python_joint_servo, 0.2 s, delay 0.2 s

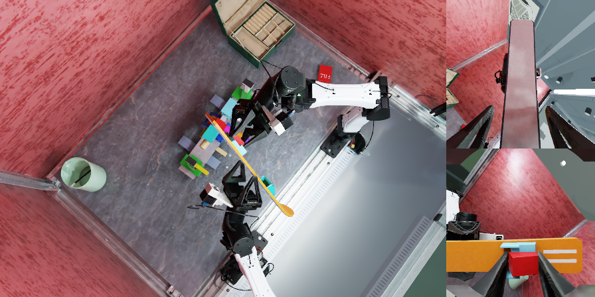R joints 39 91 91 20 -56 -30, 244 78 491, -11 98 18, 70 -5 71, 42. L joints -27 45 21 66 29 -85, 178 117 408, 35 -73 59, -66 25 71, 77. Camera 149 255 1323, 13 -16 -98, -77 -64 0
right.servo_j([0.689, 1.587, 1.588, 0.344, -0.972, -0.515])
right.gripper.move(0.042)
left.servo_j([-0.468, 0.780, 0.372, 1.152, 0.505, -1.487])
left.gripper.move(0.077)

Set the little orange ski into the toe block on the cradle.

right.servo_j([0.689, 1.587, 1.589, 0.344, -0.973, -0.515])
right.gripper.move(0.000)
left.servo_j([-0.546, 0.875, 0.486, 1.111, 0.400, -1.404])
left.gripper.move(0.078)
